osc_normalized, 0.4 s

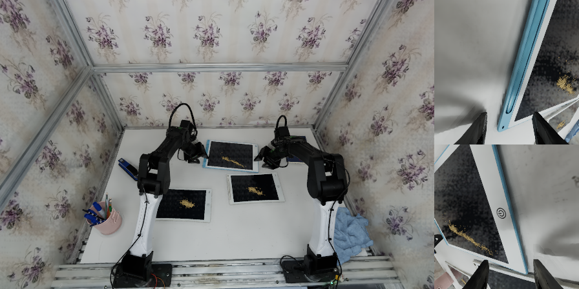R 467 -186 38, 22 47 -85, -35 -78 -52, 47. L 501 100 25, 5 -52 -85, 13 -84 52, 47. Camera -129 56 882, 65 -3 -76, -3 -100 2

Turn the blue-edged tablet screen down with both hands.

[0.007, 0.007, -0.094, 0.000, -0.005, 0.001, -0.02, 0.002, -0.010, -0.085, -0.007, 0.001, -0.002, -0.02]
